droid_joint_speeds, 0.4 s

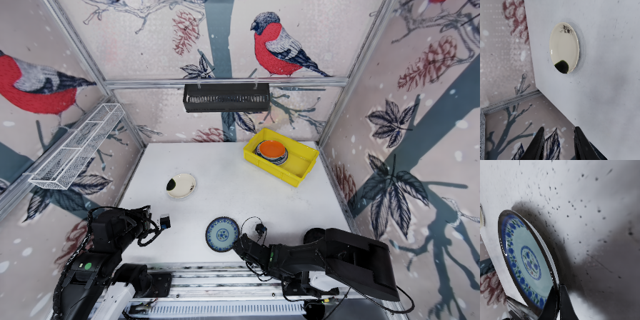R joints 71 82 16 18 15 103, 137 -37 21, 44 53 -72, -44 -57 -69, 4. L joints -4 22 26 -38 -2 88, 218 297 175, 82 0 -57, -57 1 -82, 30. Camera -52 -56 795, 64 0 -77, -1 -100 -1

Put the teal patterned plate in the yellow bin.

[0.01, -0.50, 0.24, -0.70, 0.04, 0.02, 1.00, 0.00, 0.00, 0.00, 0.00, 0.00, 0.00, 0.67]
